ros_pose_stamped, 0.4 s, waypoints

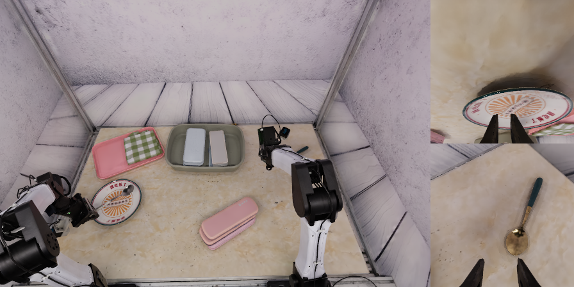R 501 -312 82, 58 -38 -72, -58 -81 -3, 34. L 256 395 61, 21 -27 -94, 77 64 -2, 12. Camera -120 -50 890, 65 0 -76, -2 -100 -1
right_pose: {position: {x: 0.5009, y: -0.3122, z: 0.0817}, orientation: {x: 0.881, y: -0.290, z: 0.359, w: 0.099}}
right_gripper: {position: 0.0340}
left_pose: {position: {x: 0.2558, y: 0.3948, z: 0.0610}, orientation: {x: 0.419, y: 0.891, z: -0.081, w: 0.153}}
left_gripper: {position: 0.0117}

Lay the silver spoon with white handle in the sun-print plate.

right_pose: {position: {x: 0.5105, y: -0.3590, z: 0.0719}, orientation: {x: 0.852, y: -0.385, z: 0.322, w: 0.152}}
right_gripper: {position: 0.0341}
left_pose: {position: {x: 0.2558, y: 0.3948, z: 0.0610}, orientation: {x: 0.418, y: 0.892, z: -0.077, w: 0.154}}
left_gripper: {position: 0.0000}
